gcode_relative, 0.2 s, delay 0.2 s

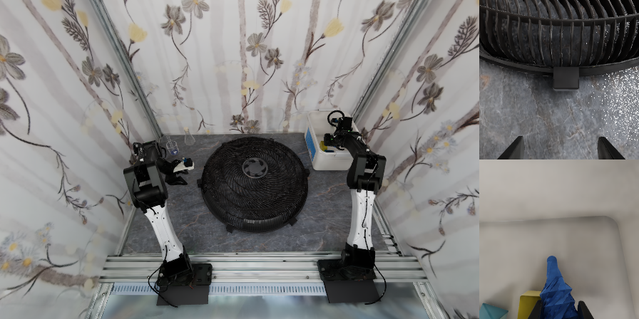R 643 -427 53, 64 -6 -76, -10 -100 0, 26. L 405 353 73, 3 -56 -83, -100 -7 1, 60. Camera -127 88 870, 62 0 -78, -3 -100 -2

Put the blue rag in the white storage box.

T1 G91 G1 X0.3 Y0.4 Z0.1 A0.0 B0.0 C0.0 S0.0
T2 G91 G1 X0.0 Y0.0 Z0.0 A0.0 B0.0 C0.0 S59.7
